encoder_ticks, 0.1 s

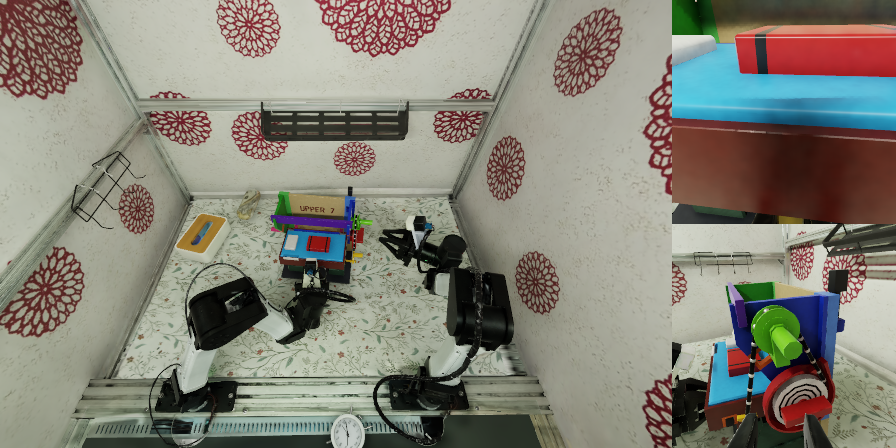R joints -11 99 37 71 -74 14, 366 -210 224, 44 90 5, 90 -44 -6, 25. L joints -59 120 45 60 -58 -12, 342 7 90, 99 -1 -13, -1 -100 -1, 13. Camera -130 -64 879, 64 0 -77, -1 -100 0
1920,3171,2469,2856,1203,2211,25,1375,3418,2558,2733,1391,1906,13

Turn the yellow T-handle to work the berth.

1920,3171,2469,2856,1203,2211,26,1374,3431,2579,2717,1370,1887,9
